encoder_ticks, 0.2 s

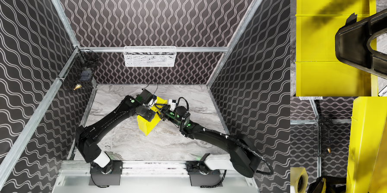R joints 40 77 38 32 -10 90, 308 -6 253, 64 77 -10, -8 -7 -99, 38. L joints -43 90 87 -60 1 -5, 272 42 225, 31 -32 -90, -63 -78 7, 72. Camera -125 58 902, 62 1 -78, 1 -100 0
2508,2923,2483,2417,1934,3067,38,1554,3070,3038,1361,2064,1988,72

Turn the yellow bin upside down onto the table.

2507,2909,2475,2399,1932,3058,40,1557,3063,3040,1362,2080,1994,31
